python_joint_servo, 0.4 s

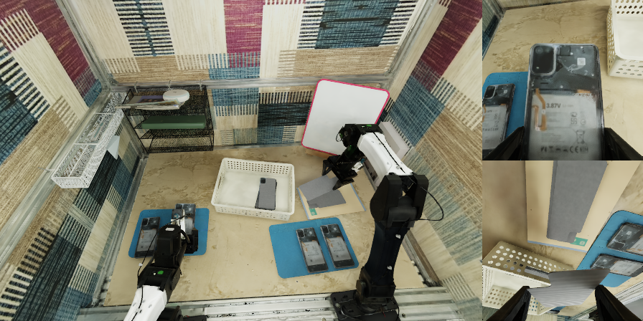R joints -9 117 112 -86 -16 67, 388 -314 156, -2 27 -96, -97 -24 -5, 69. L joints -13 47 21 -11 -9 0, 279 264 127, 80 -3 -61, -11 -99 -9, 76. Camera -72 88 879, 65 -7 -76, -14 -99 -2
right.servo_j([-0.149, 2.051, 1.948, -1.503, -0.277, 1.164])
right.gripper.move(0.069)
left.servo_j([-0.221, 0.819, 0.371, -0.187, -0.155, 0.006])
left.gripper.move(0.076)

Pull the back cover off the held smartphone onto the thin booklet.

right.servo_j([-0.317, 2.188, 1.935, -1.448, -0.367, 1.174])
right.gripper.move(0.064)
left.servo_j([0.213, 1.091, 0.483, -0.302, 0.166, 0.217])
left.gripper.move(0.060)
